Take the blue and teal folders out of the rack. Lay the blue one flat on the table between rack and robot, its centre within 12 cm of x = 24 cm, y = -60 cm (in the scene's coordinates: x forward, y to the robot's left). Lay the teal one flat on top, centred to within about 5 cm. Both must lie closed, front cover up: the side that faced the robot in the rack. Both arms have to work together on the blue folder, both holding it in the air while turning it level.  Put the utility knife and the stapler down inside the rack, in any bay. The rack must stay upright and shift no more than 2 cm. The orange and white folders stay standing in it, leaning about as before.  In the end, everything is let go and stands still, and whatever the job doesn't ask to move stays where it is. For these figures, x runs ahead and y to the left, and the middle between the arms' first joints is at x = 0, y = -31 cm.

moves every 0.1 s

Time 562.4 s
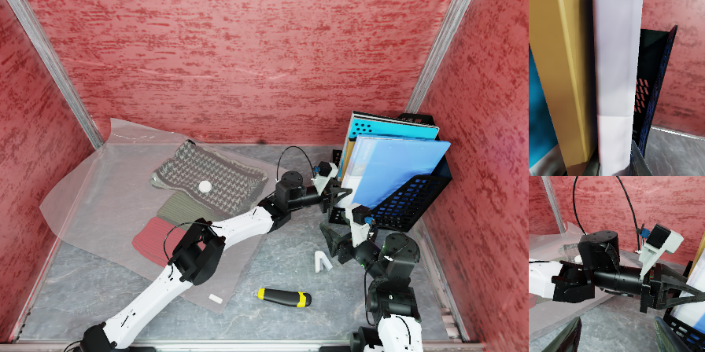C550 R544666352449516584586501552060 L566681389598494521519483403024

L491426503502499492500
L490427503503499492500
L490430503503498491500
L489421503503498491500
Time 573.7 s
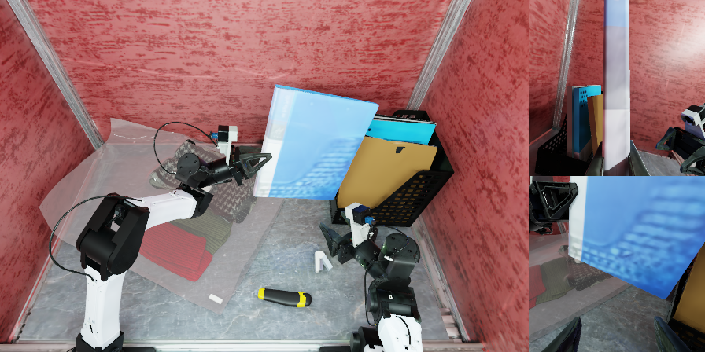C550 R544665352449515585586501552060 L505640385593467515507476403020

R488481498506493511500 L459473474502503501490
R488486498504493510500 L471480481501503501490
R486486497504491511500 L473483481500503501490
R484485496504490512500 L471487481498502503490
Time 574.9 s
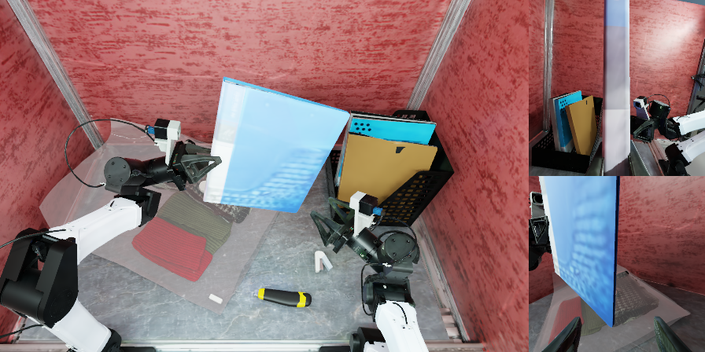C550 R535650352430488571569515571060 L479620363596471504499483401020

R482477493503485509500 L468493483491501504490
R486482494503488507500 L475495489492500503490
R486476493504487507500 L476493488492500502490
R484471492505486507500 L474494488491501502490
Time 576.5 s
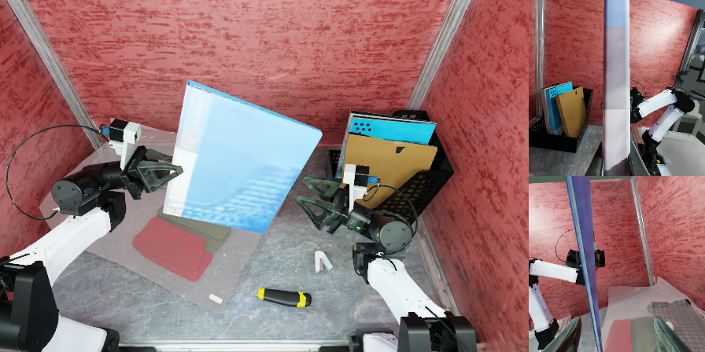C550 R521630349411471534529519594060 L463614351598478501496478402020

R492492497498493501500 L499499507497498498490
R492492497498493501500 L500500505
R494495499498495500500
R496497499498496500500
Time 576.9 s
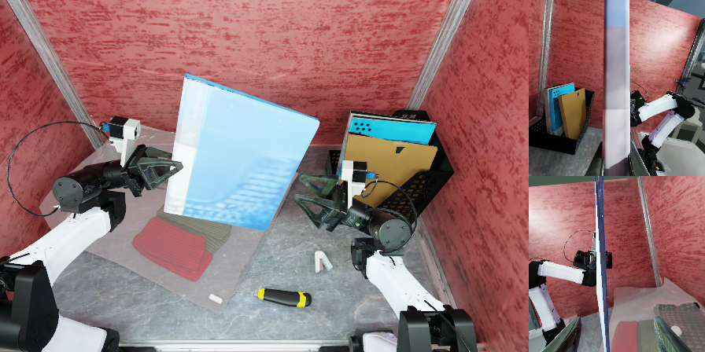C550 R520628348409471530525519595060 L463614353597476504498474403020

R497499499498498500500
R498499500498498500500
R498500501497498500500 L501500498
R498500501497498500500 L501500498
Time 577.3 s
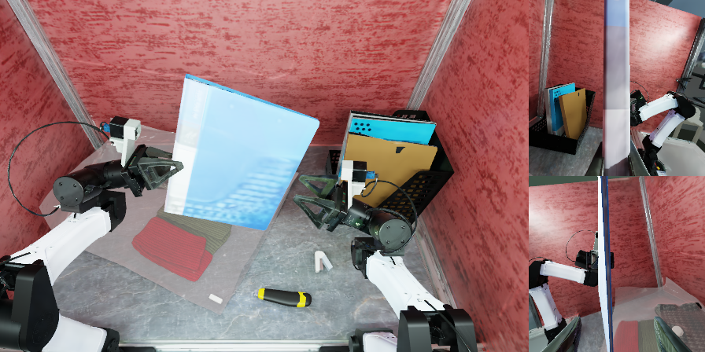C550 R519628348409471529524519595060 L463614353597476504498474403020

R498500501 L501500498
L501500498
L500500498
L500500498
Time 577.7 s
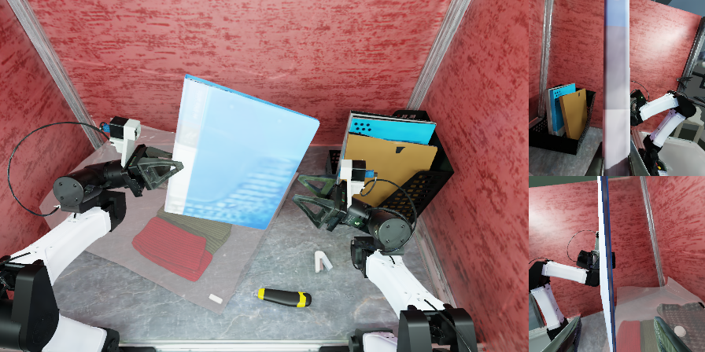C550 R519628348408471528523520595060 L463614353597476504498475403020

L501500498
L501500498
hold
hold
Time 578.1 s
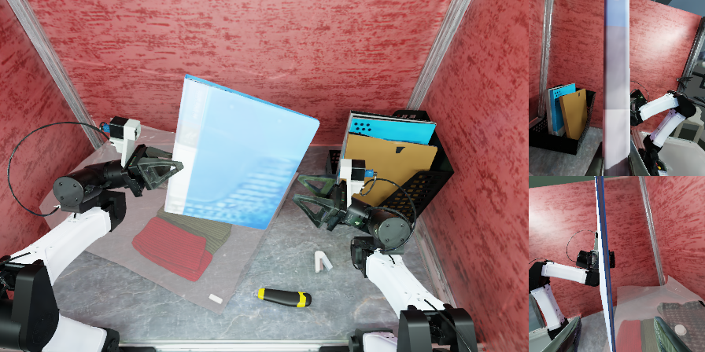C550 R519628348408471528523522595060 L463614353597476504498475403020

hold
R492495501501496500495
R483491501501491500495
R477487502501487500494
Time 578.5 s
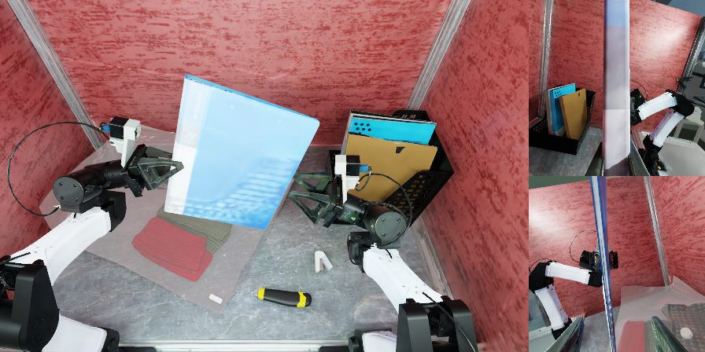C550 R515626349407472523517522596054 L463614353597476504498475403020

R476486500501486501500
R477485498502486501494
R477485496502486501500
R486489496502491500500
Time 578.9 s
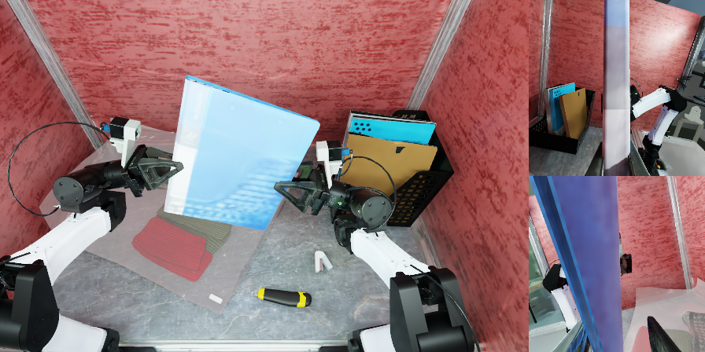C550 R507622350405471509502523597048 L463614353597477504498475403020

R494494495502495500500
R500498495
R501499497502499500460
R501499498502500500460
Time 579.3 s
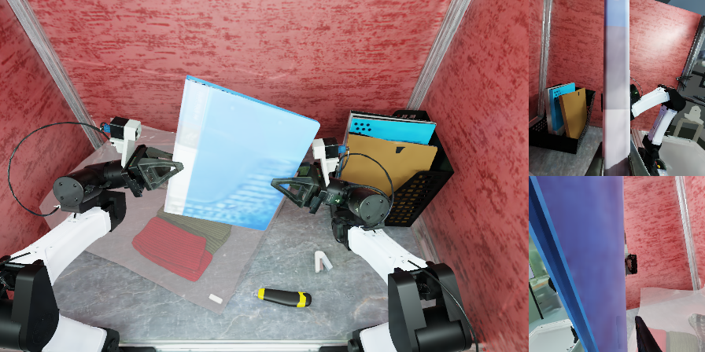C550 R506621349404471505499522598019 L463614353597477504498476403020

R501499499501500501472
R501499500500501501490
R501499498499500501492
R501499498499500501492
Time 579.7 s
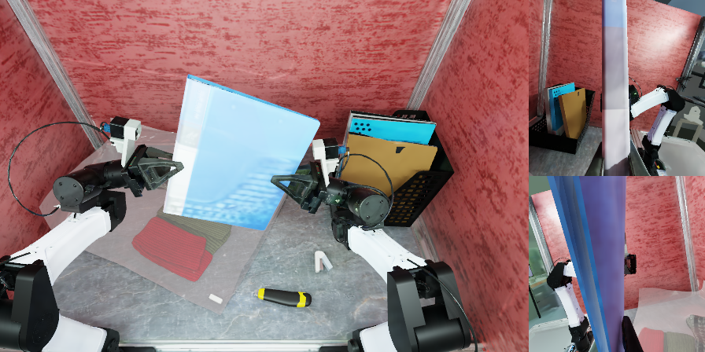C550 R506622350404471506500520598008 L463614353597477504498475403020

R501498498499500501493
R501499498
R501498498
R500499497491500501493 L499501501492500500490
R500499497482500501493 L499502502484500500490
R500499497475500501493 L499504503476500500490
R498499499470499500493 L498506504472499500490
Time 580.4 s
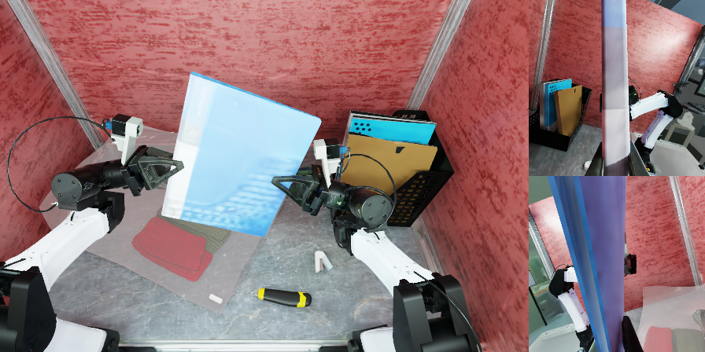C550 R507620348405471509500532595008 L463613352597478505497464407020

R498502502467499500493 L497511507469499500490
R498505504465499500493 L497515510466499500490
R498507505464500500493 L497517511465499501490
R497507505464500500493 L497518510465499501490
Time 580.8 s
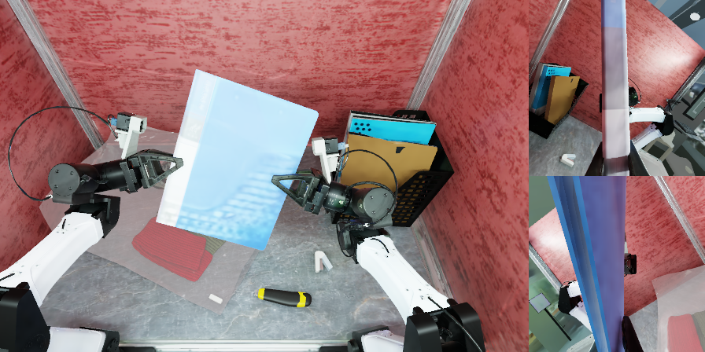C550 R506620348405475517499557582008 L463613354597480511497439421020

R497507504465500500493 L496518507466499501490
R497506505466500500493 L496518507467499501490
R497505506466500500493 L496518506467499501490
R497503506466499500493 L496517505468499501490
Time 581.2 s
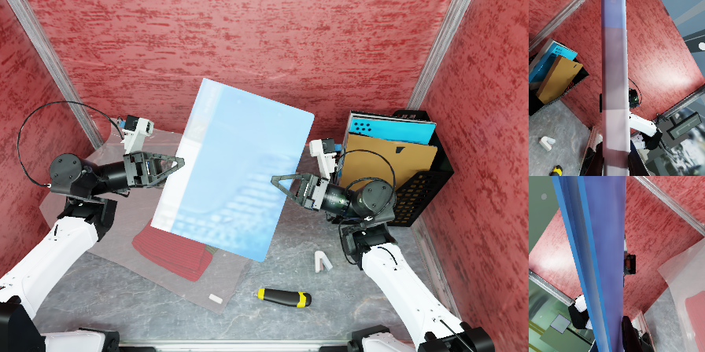C550 R506621348405481524499580560008 L463617356597486518498417444020

R497501505467499500493 L496514503469500501490
R497499503468500500493 L497512501470500501490
R498497502470500500493 L497510500472501501490
R498496501471501501493 L497508498473501501490
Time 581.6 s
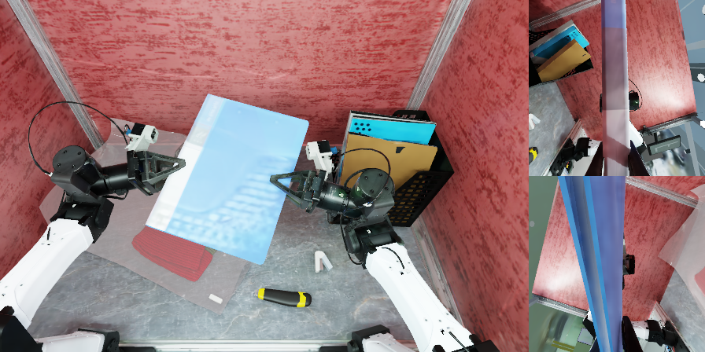C550 R506623349405490528499595532007 L462620358597493523499404474020

R498495501471501501493 L497508497473501501490
R498496502470501501493 L497509497473502500490
R499495502479501501493 L498506496481502500490
R499495501488501501493 L499503496490502500490
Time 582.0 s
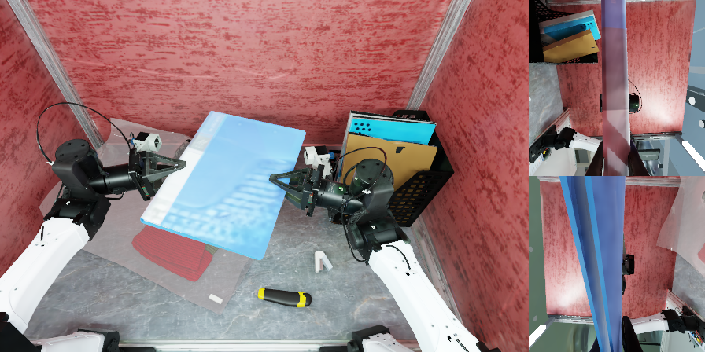C550 R505623349405498530499600506007 L462623358597499524499400500020

R499494501495501501493 L499500496497502500490
R499491501 L498497496
R499489501 L499495496504502500490
R499489501 L499494495505502500490
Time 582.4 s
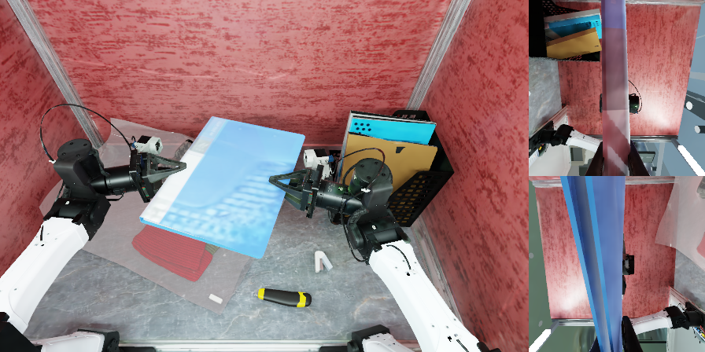C550 R505624349405499530499600501007 L462624358597500524499400505020

R500490501 L499494495505502500490
R500491501 L499496496505502500490
R500493502 L500498497504502500490
R501494502 L500499497504502500490
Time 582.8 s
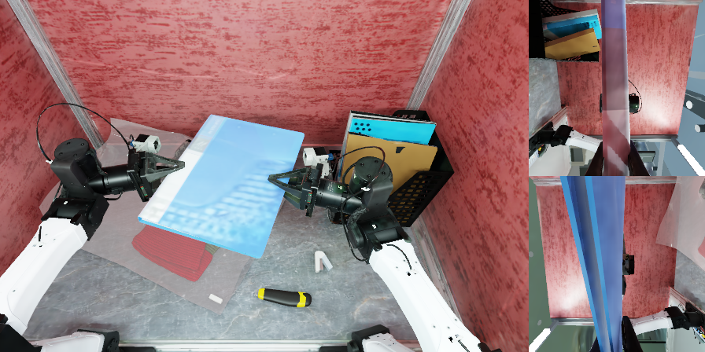C550 R505623349405499530499600502007 L461623358597500524499400504020

R501495502 L501499497503502500490
R501496502 L501500497503502500490
R501496502 L501501498
R501497502 L501501498
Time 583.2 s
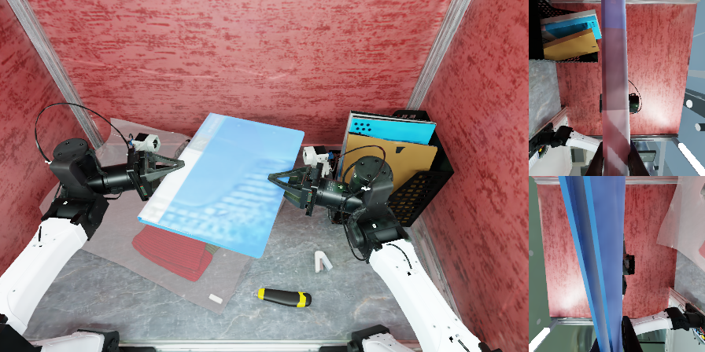C550 R505622349405498530499600503007 L461622358597499524498400502020

R501498502 L501502498
R501498502 L501502498
R501499501 L501503498
L501503498
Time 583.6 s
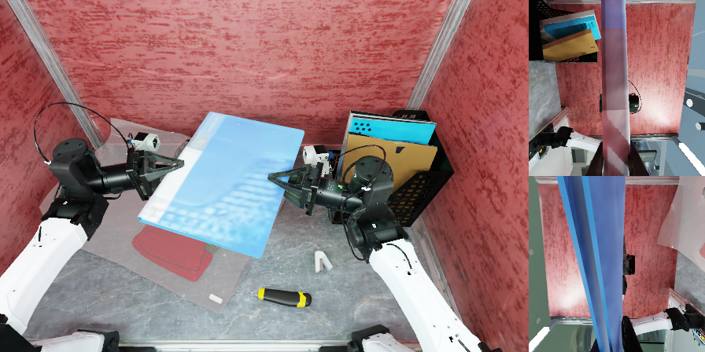C550 R505622349405498530499600504007 L461622358597499524498400501020

L501503498
R500499501499501500540 L501503498
R500499501499500500540 L501503498
R500501499502499499538 L500503499496501500490
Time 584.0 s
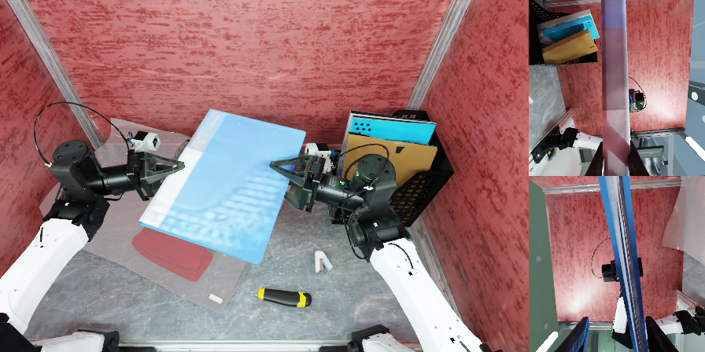C550 R505619350406496533496600500046 L461622357597498523499400493020

R499511497503497496512 L500501501492500500490
R498512496504497496506 L500502502490499499490
R498513497504497495500 L500501503490498499490
R498513497503497496500 L499499503492498499490
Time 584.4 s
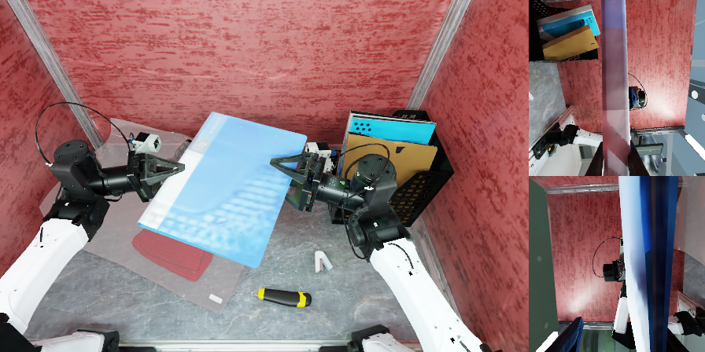C550 R505618350406495533495600501057 L462623357598499521500400496020

R499513497502498496500 L499499503493498499490
R513513494501500497500 L499497503496498499490
R527510490500503497500 L500496502
R530514485503505495500 L487493505501494500490
